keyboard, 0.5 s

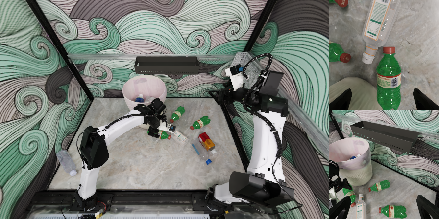R 246 383 450, -53 35 77, 82 0 57, 94. L -21 684 418, 32 93 17, -33 28 -90, 93. Camera 801, 0 76 65, 100 0 0

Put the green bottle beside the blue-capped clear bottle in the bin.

L> d6 f46 w4 i1 j2
